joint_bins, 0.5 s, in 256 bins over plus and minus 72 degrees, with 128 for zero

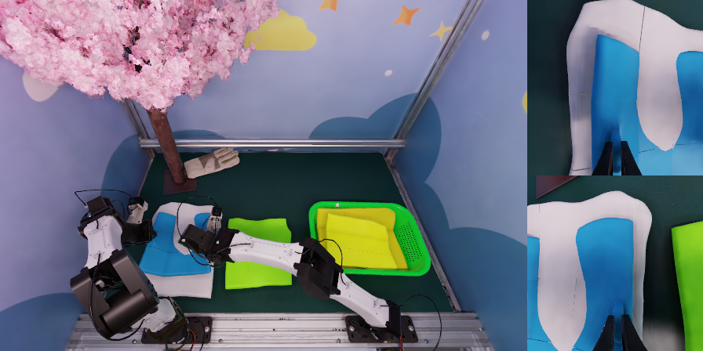R joints 71 142 129 -45 26 68, 262 237 68, 56 28 -78, 2 -94 -33, 9. L joints 38 83 58 -54 24 28, 261 423 105, 39 -21 -90, 8 -96 26, 9. Camera -120 54 879, 64 -1 -77, 0 -100 1

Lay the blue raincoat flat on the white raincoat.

129 138 132 123 132 126 0 130 132 111 154 122 132 0
